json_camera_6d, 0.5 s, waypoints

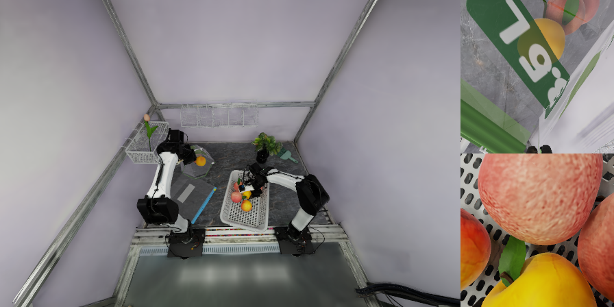R 123 266 865, -41 68 60, -30 -73 62, 71. L -218 18 785, 24 16 96, -36 -90 24, 1. Camera 884, 0 -64 -77
{"right": {"position": [0.123, 0.266, 0.865], "rotation": [-0.863, -0.077, -0.499, -0.295, -0.725, 0.622], "gripper": 0.071}, "left": {"position": [-0.218, 0.018, 0.785], "rotation": [-0.903, 0.400, 0.154, -0.358, -0.902, 0.241], "gripper": 0.001}}

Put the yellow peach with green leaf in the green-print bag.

{"right": {"position": [0.140, 0.161, 0.764], "rotation": [-0.848, -0.128, -0.515, -0.258, -0.747, 0.612], "gripper": 0.052}, "left": {"position": [-0.218, 0.018, 0.785], "rotation": [-0.903, 0.401, 0.154, -0.359, -0.902, 0.240], "gripper": 0.000}}
